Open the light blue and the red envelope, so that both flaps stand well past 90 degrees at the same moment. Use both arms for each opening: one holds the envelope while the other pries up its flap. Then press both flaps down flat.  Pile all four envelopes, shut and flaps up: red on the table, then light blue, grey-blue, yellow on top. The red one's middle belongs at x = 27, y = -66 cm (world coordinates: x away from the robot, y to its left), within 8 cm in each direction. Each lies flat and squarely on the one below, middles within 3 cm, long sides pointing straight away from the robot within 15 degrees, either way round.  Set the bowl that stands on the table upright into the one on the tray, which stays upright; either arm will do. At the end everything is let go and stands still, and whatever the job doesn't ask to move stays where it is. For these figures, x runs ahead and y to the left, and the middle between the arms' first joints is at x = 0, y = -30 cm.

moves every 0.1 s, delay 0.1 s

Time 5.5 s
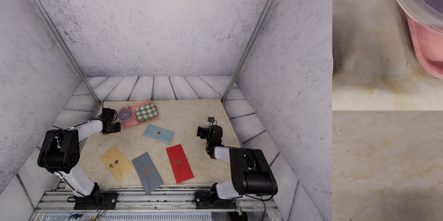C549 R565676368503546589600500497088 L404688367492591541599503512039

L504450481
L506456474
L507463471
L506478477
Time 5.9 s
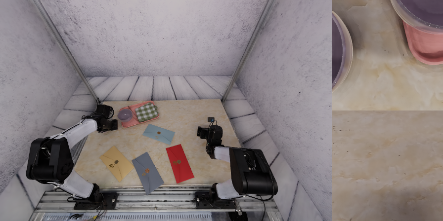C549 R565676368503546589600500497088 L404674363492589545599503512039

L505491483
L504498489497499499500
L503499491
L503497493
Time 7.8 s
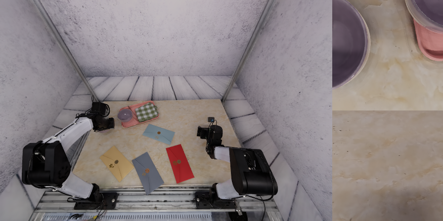C549 R565676368503546589600500497088 L400670362491590543598502518039

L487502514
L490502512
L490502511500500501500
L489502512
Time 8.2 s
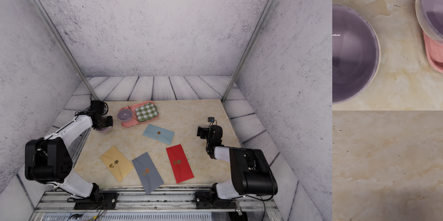C549 R565676368503546589600500497088 L397670365489590543598502520039

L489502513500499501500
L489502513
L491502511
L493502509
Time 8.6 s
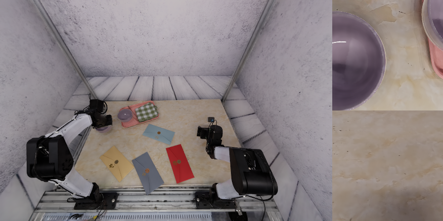C549 R565676368503546589600500497088 L395670367489590543598502522039

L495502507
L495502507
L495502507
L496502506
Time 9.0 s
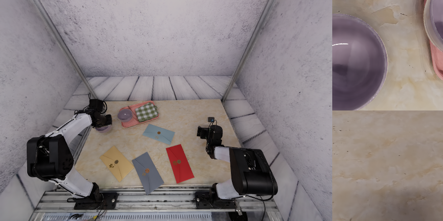C549 R565676368503546589600500497088 L395670368488590543597502522039

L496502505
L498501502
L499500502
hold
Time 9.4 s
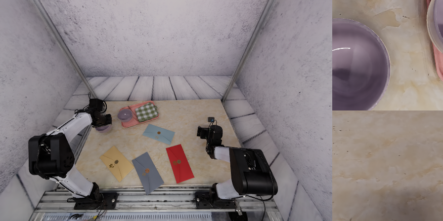C549 R565676368503546589600500497088 L394670369488590542598503522039

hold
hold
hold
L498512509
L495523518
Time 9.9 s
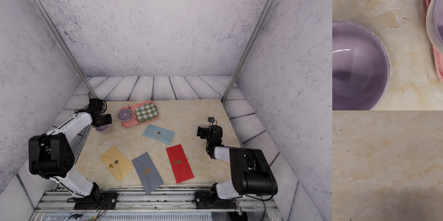C549 R565676368503546589600500497088 L394670369488590542598503521039

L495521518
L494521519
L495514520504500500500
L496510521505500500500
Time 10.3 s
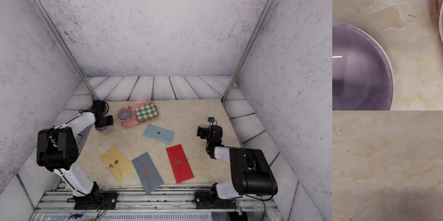C549 R565676368503546589600500497088 L393679372488592539598504521039

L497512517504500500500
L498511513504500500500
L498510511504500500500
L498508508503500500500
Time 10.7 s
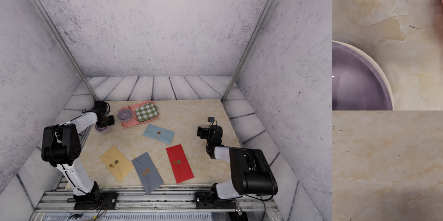C549 R565676368503546589600500497088 L392684376488591540598503522039

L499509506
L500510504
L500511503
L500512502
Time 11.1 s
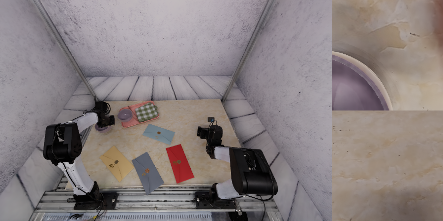C549 R565676368503546589600500497088 L391686378488590541598503522039

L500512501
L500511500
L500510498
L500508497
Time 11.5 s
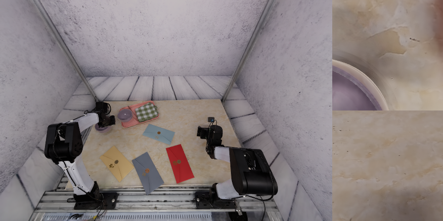C549 R565676368503546589600500497088 L391687380488590542598503522039

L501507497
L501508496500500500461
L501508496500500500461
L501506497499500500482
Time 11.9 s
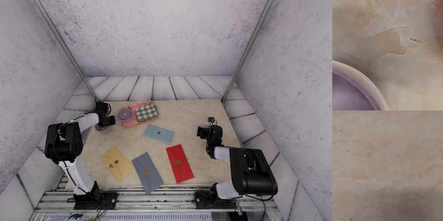C549 R565676368503546589600500497088 L391688380488590543598503522012

L501505497499500499495
L501505496499500499495
L501505496499500499495
L501505496
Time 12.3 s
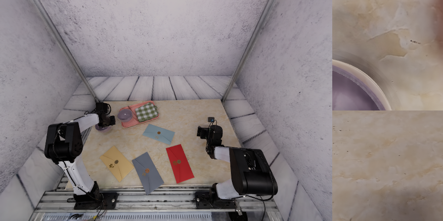C549 R565676368503546589600500497088 L391688380488589544598503522006

L501505495
L501505495
L501505495
L501505495
L501505495
L501505495
L501505495
L501505495
L501505495
L501505495
L501505495
L501505495
L502498495
L502490495
L502476495
L502462495
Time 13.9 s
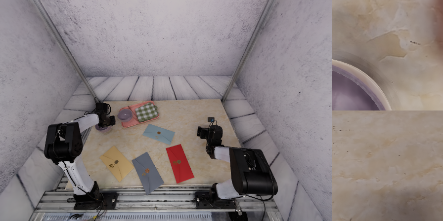C549 R565676368503546589600500497088 L391688380488589544598503522006

L503439497
L502417502
L512412511505502502495
L523418513507505502495
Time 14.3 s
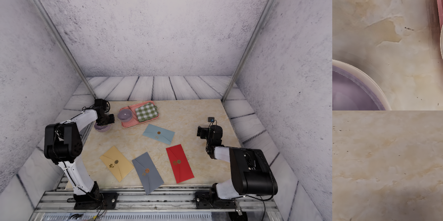C549 R565676368503546589600500497088 L392680378491593537598501521006

L536442511505508502495
L546463509503510502495
L548474511502511502495
L546477516504511502495
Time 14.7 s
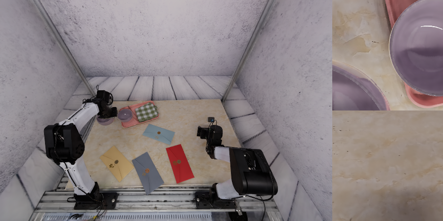C549 R565676368503546589600500497088 L404668381494592539599501511006

L544480521505511501495
L545482521505511501495
L541481520505510501495
L538479519506509501495
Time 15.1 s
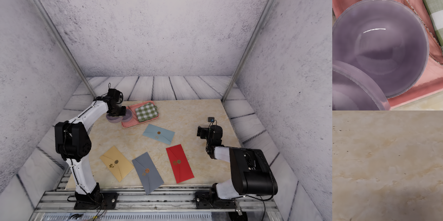C549 R565676368503546589600500497088 L418668385499592539600501499006

L523478514506506501495
L511477510506503502495
L502478508506501502495
L499477508506500502495
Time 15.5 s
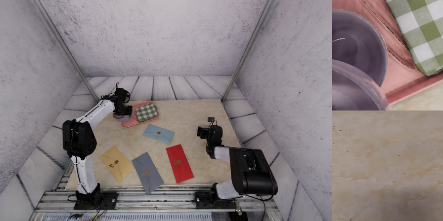C549 R565676368503546589600500497088 L427669387503592539600500492006

L499477509506500502495
L499477509506500502495
L499480508506500502495
L498487505504500502495
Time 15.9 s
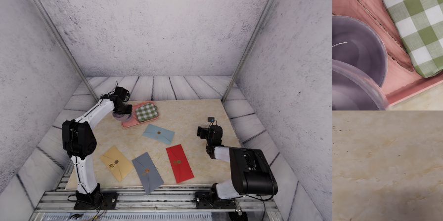C549 R565676368503546589600500497088 L427666388503591541600501492006

L499493501
L500493501
L500494501
L500494501
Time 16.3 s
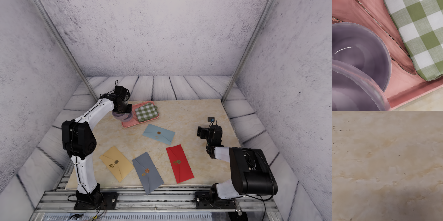C549 R565676368503546589600500497088 L426665389501591542600502492006

L500495500
L501495500
L500495500
L500495500
L500496500
L501496500
L500496500
L500496500
L500497500
L501498500
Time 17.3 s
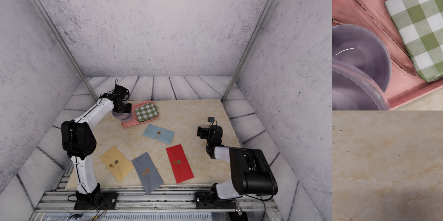C549 R565676368503546589600500497088 L426664389501590543600503492006

hold
hold
hold
L500506512
L500511525
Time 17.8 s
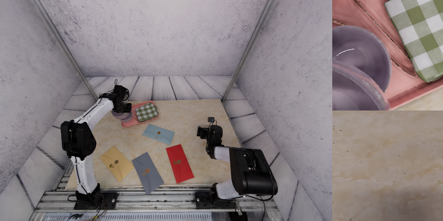C549 R565676368503546589600500497088 L426663389501590543600502492006

L501520533
L501538533496501500495
L498546517492500501495
L497549507492500501495
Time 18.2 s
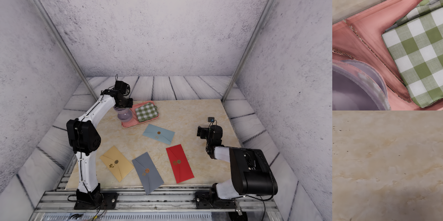C549 R565676368503546589600500497088 L428661399502587549600502492006

L496544501493500500495
L496537501495500500495
L496540501496500500495
L496541502496500500495
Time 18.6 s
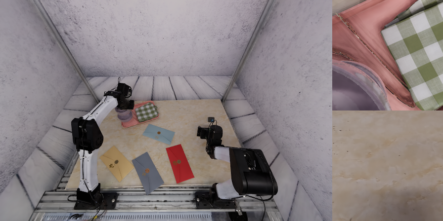C549 R565676368503546589600500497088 L428666400502589546600503492006

L496539502496500500495
L497535503497499499495
L497534503
L496536501496499499495
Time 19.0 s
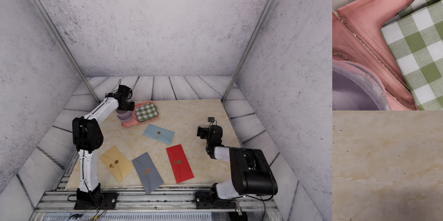C549 R565676368503546589600500497088 L428670400502589546600503492006

L496536501496499500495
L497536501496499499495
L496536501496499499495
L496536500496499500495
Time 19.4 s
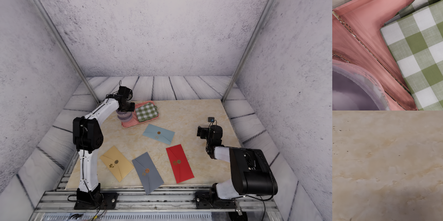C549 R565676368503546589600500497088 L428672400502588547600503492006

L496533500496499500495
L496531500496499500495
L496530499495499499495
L496530499495499500495
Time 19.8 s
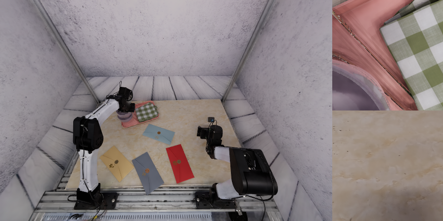C549 R565676368503546589600500497088 L428673400502588547600503492006

L496530499495499500495
L497528498495500500495
L498521497496500499495
L500509499
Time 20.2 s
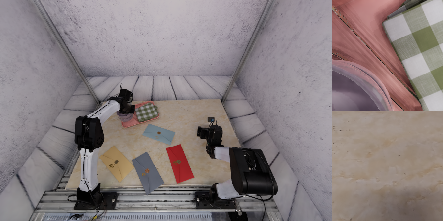C549 R565676368503546589600500497088 L427678400501589545600503492006

L501508498
L501508497
L501508497
L501508497
L501508497
L501507497
L501507497
L501507497
L501507497
L501507497
R492500493493498503460 L501505498498500500521
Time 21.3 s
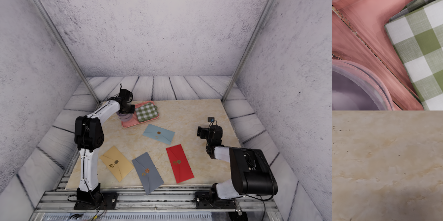C549 R565676368503546589600500497088 L427678401501589545600503492006

R485501485485495507460 L501503498498500500521
R477499478478493511460 L500492498498500500516
R470496475474491514460 L499468500
R466503469469490516461 L499450502504499501500
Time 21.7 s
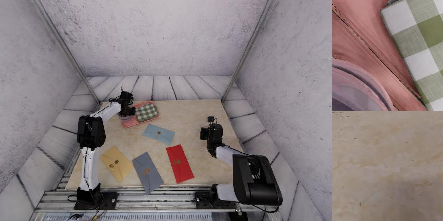C549 R562675365497556583600505500029 L427685400502592540600501492025

R465512461465490516481 L500443503506499502500
R465515457463489517500 L500440499508499502500
R465512455464489517500 L499437495510499502500
R464507456465489518500 L499429493513499501500
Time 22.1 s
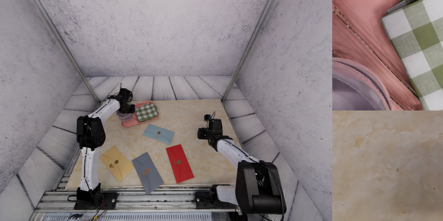C549 R552676358480574564598520507000 L427679400503592540600500492025

R463507455465489519500 L499418493516499501500
R463508454464489519500 L509425486514498500540
R463506453464489520500 L520439480510497499540
R463503454465488520500 L533456467505495498530
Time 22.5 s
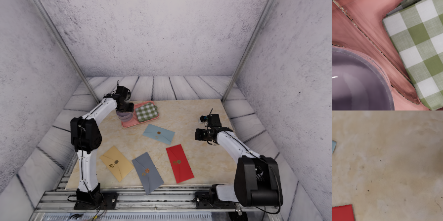C549 R542677348461584538592539508000 L427670397504590544600500492054

R463500454466488521500 L545466460501494498509
R462498454467488521500 L549468454500492497505
R462496454467488522500 L546465453500490497500
R464502456468488522500 L541464452500488497500
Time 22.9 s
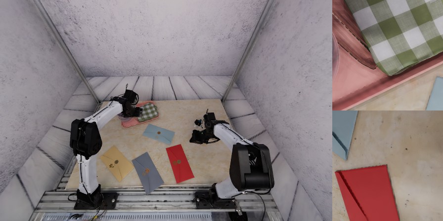C549 R532680338444582509583556503000 L443672383507593536600496492073

R466508458470489522500 L539465453500487497500
R474516467477492517500 L538468452499487497500
R482518476485494513500 L538470452498487497500
R489510484492497509500 L538471452498487498500
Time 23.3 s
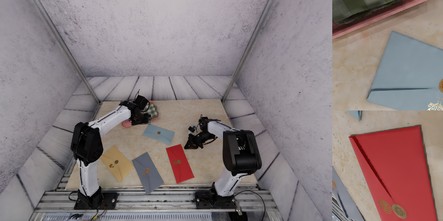C549 R523685329431571485572569494000 L458672367508596527600492498073

R493504488495498506500 L539472451498487498500
R494498491496499505500 L539472450498487498500
R494497492496499504500 L537473450497487497500
R495497491495499504500 L537474451497487497500
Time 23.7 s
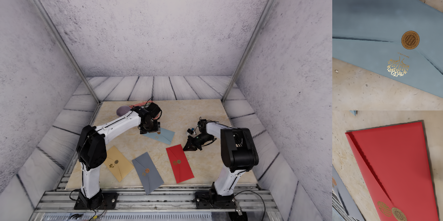C549 R522688328429568483570571494000 L474674351508598518599491505073

R495497490495499504500 L539476452497487497500
R496498490495499503500 L541477453496487496500
R497499491495499502500 L544479454496487496500
R499500492496499501500 L542482456495487497500
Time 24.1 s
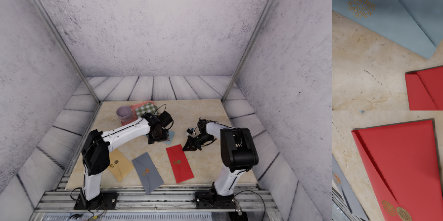C549 R521687327427566482568573494000 L488674334509599510599490512073

R500500495 L539485457494488498500
R500500498 L531483464496489498500
R501500499 L524481471497490498500
L512478483500492499500
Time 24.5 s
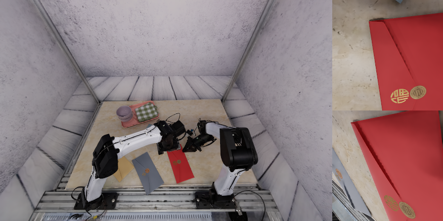C549 R521687325427565479567574492000 L501676319510599502598490519073

L503477494502493499500
L498477499504495500500
L497477500504497500500
L497477501505497500500
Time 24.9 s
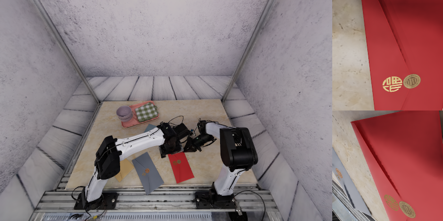C549 R521687325427565479567574492000 L504676316510599499597490524073

L497477501505498500500
L498478501505498500500
L498481502504499499500
L498484502504500499500
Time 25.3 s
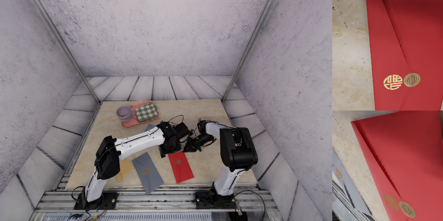C549 R521687325427565479567574492000 L503674316509600500596491526073

L499488501503500499500
L500491501
L501496501
hold
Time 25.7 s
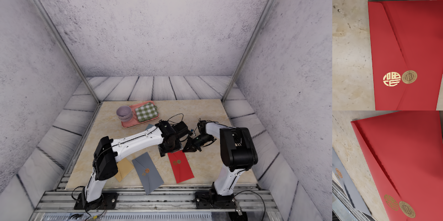C549 R521687325427565479567574492000 L503671317510599503596490526073

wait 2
R501509502500500499506
R502518504
R503524505
R504526506
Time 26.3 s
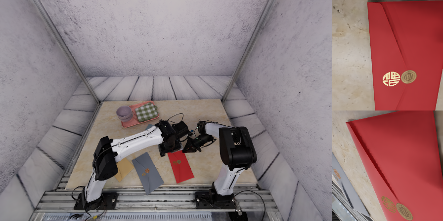C549 R521690325427564478567573491000 L503671317510599503596490526073

R503517507
R503509508504500500500
R502504507504500500500
R502503505
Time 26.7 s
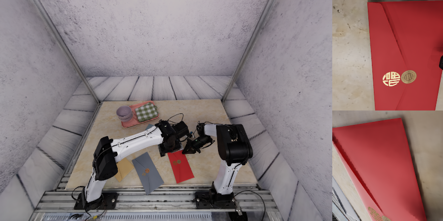C549 R521694325427564477567573491000 L503671317510599503596490526073

R502503504 L503515501499500501500
R502502503 L505530503498500503500
R502502503 L504531503497500503500
R502502502 L503545503496500506500
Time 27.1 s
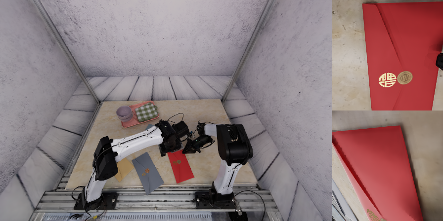C549 R521695326427564479567574492000 L504671318511599504596488526073

L502553502495500508500
L503555502494500508500
L501552501495500507500
L501544501496500506500
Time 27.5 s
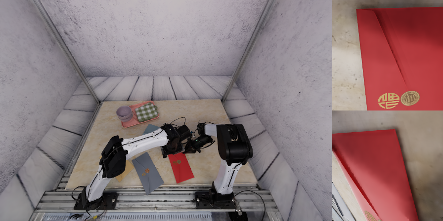C549 R522695326427565479567574492000 L505683318506600501596494526073

L502532501497500503500
R500504500 L500529500498500503500
R500507500 L499528499498501503500
R500509500 L497528498497501503500
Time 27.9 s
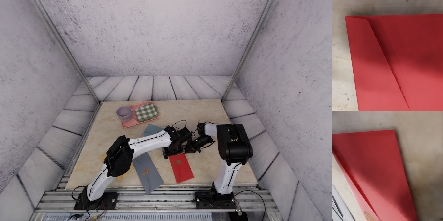C549 R522696326427565479567574492000 L507689319505600500596495526073

R500507500 L495528496497500504500
R501506500 L494529495496500505500
R502506501 L494529495496500505500
R503507501 L494530496497500505500
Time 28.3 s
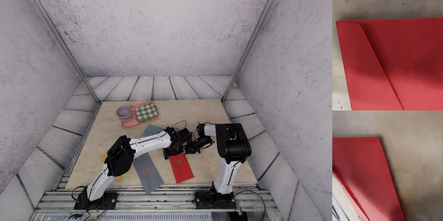C549 R522698326427565479567573492000 L507691320505600501596495526073

R503507501 L494530495497500504500
R502505500 L493527495497500504500
R501503500 L493524496497500504500
R501503500 L494521496497500504500
